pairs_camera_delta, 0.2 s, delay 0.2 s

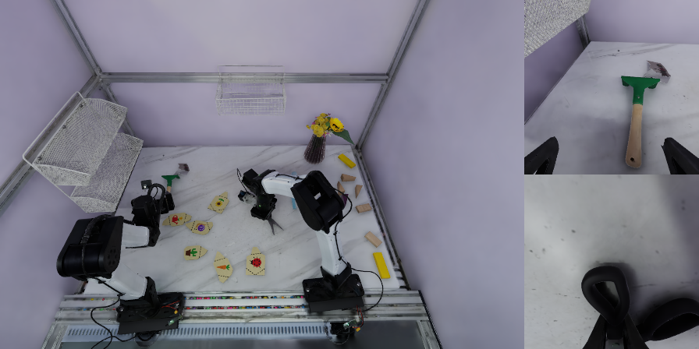R 8 173 998, 0 62 78, 51 -67 53, 14. L -430 87 966, -28 -45 84, 96 -15 24, 94. Camera 904, 0 -62 -79

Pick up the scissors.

R: position x=-1 y=-10 z=-11 rotation rx=-0.1 ry=+26.5 rz=+33.1 grip=-14
